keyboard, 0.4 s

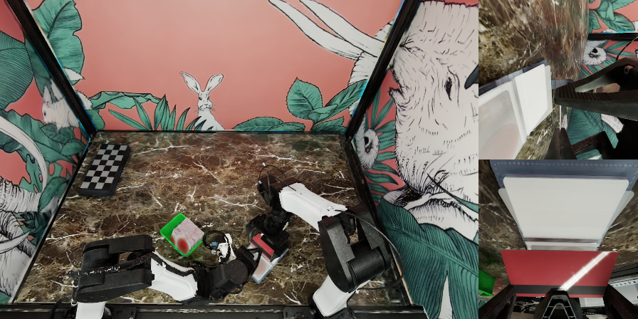R 75 810 315, -29 91 -30, 73 1 -69, 85. L 66 814 304, 64 38 67, 27 -92 27, 0. Camera 881, 1 77 63, 100 -1 0

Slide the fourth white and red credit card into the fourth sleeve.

R> x4 L> d1 f1 z15
